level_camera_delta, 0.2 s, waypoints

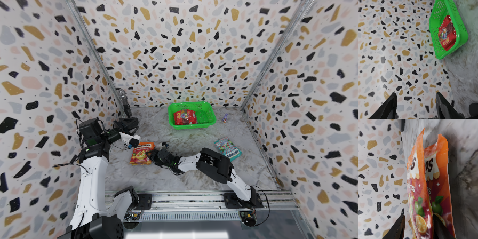R -192 743 308, -85 35 40, 32 94 -15, 34. L -214 464 356, 65 19 74, -11 98 -15, 52. Camera 791, 1 77 64, 100 -2 0

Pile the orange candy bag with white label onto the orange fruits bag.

R500495500501500501499 L500500500500500500501
